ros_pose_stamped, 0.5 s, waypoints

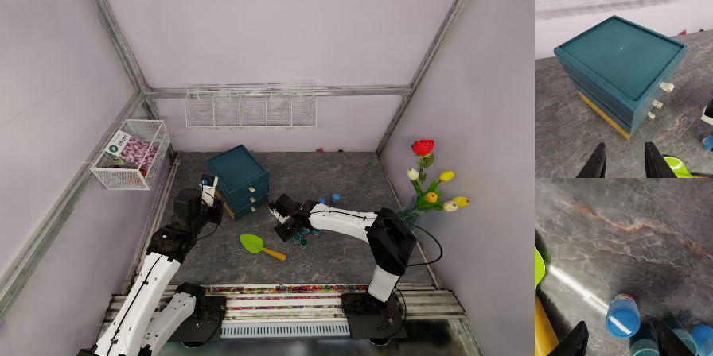R 263 -17 60, 24 18 -95, 63 -78 1, 55. L 280 225 270, 82 -24 -51, -28 -96 0, 34. Camera -126 70 891, 62 -2 -78, -2 -100 1
right_pose: {position: {x: 0.2635, y: -0.0173, z: 0.0597}, orientation: {x: -0.931, y: -0.332, z: -0.143, w: 0.046}}
right_gripper: {position: 0.0545}
left_pose: {position: {x: 0.2799, y: 0.2251, z: 0.2696}, orientation: {x: 0.861, y: -0.123, z: 0.488, w: 0.071}}
left_gripper: {position: 0.0341}

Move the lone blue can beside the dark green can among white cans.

right_pose: {position: {x: 0.2635, y: -0.0173, z: 0.0317}, orientation: {x: -0.932, y: -0.327, z: -0.147, w: 0.047}}
right_gripper: {position: 0.0541}
left_pose: {position: {x: 0.2797, y: 0.2251, z: 0.2699}, orientation: {x: 0.859, y: -0.127, z: 0.490, w: 0.072}}
